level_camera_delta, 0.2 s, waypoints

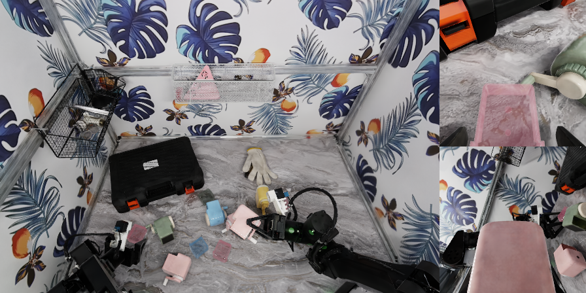R 86 646 292, -98 -8 16, -2 94 35, 54. L -311 850 323, 27 56 79, 95 -4 -30, 78. Camera 872, 0 74 67, 100 0 0

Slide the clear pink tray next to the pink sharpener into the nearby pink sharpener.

R500500500500500500459 L495504500498498503499
